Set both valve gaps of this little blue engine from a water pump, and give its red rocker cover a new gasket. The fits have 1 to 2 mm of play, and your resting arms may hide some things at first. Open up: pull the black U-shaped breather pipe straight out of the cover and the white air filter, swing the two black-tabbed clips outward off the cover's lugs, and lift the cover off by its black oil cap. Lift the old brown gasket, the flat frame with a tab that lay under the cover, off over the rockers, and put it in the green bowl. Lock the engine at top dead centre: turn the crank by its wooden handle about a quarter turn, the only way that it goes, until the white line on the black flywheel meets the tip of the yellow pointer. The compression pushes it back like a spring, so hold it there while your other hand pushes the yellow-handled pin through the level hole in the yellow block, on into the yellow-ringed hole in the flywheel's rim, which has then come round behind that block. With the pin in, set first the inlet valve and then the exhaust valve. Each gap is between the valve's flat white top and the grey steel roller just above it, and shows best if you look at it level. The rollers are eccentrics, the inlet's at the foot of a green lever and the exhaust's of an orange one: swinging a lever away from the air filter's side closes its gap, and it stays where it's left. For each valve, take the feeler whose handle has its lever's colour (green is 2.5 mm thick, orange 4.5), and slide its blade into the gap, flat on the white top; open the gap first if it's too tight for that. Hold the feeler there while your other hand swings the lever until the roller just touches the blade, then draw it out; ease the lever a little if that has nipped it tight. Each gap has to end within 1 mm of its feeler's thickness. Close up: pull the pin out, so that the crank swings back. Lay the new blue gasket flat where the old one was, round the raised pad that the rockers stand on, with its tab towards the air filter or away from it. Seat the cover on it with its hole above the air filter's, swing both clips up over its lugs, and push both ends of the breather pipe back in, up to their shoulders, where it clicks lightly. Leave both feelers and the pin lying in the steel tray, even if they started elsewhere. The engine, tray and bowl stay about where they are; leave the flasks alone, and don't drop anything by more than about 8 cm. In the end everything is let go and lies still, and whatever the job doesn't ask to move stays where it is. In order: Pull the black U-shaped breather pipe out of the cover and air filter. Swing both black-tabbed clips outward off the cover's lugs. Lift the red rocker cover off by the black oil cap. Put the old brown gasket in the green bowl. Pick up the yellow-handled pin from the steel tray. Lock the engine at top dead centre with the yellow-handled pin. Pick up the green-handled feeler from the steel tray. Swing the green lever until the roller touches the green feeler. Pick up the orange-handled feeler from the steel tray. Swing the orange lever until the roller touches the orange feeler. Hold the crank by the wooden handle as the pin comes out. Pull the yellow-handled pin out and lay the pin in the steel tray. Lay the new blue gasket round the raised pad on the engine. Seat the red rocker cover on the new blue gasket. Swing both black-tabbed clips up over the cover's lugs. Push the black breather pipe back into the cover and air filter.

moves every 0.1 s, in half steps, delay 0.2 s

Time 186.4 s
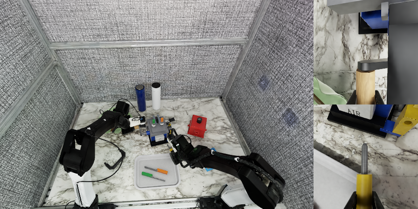C547 R523709347469585542581500559017 L462701385530590533525526407021

R460490456506444506490 L497492484488502495511
R465494454504444504490 L492472467486504495511
R469500450502444502490 L487456453484506495505
R464492458506448506490 L483428451487500487500
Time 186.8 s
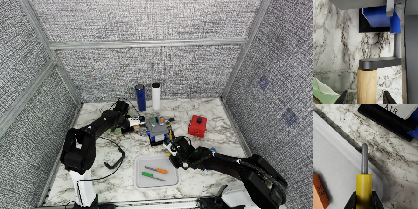C547 R519710341459585533563501577017 L461702385529590531526524406045

R460486468508452508490 L480398457493494480500
R465486478508464508490 L490400467499494478500
R468500492509476511490 L485406477504486470500
R472514500509486511490 L481420479504478464500
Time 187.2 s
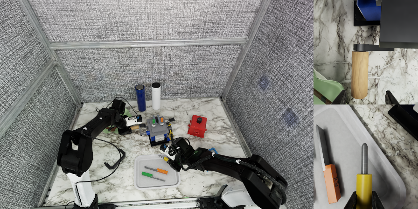C547 R515709337452584525545500589017 L457694382532590529530519407048

R482538497504492506490 L469430472500472460500
R492552492500496502490 L466432470502468456500
R492540496 L468430470505468454500
R490524499 L470430470507468454500
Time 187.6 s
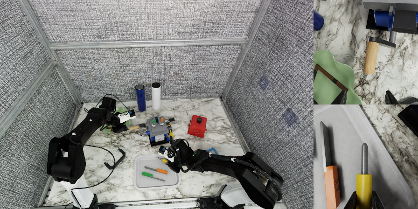C547 R514716336451584524542499591017 L451686380539585536546516413048

R490510501502500504490 L471428474509470454500
R494506500502500502490 L471428474511470455500
R496506498 L487442481510480466500
R498504496 L489446481510482468500
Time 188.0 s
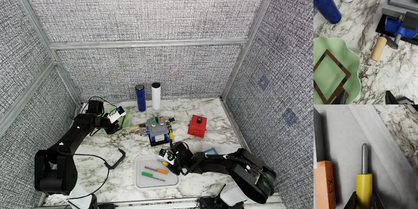C547 R515719336451584523542499591017 L443680377545575548565509424048

R496502496 L491450483512486471500
R496502496 L485452481510484472500
R498502496 L489454483509488478500
R498502496 L495458484509492482500
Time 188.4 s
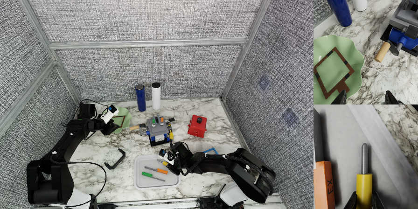C547 R515720336451584523542499591017 L439676375547568556574503433048

R498502496 L497466482509496484500
R498502496 L493472480507496486500
L493472480507496488500
L495472480507496488500
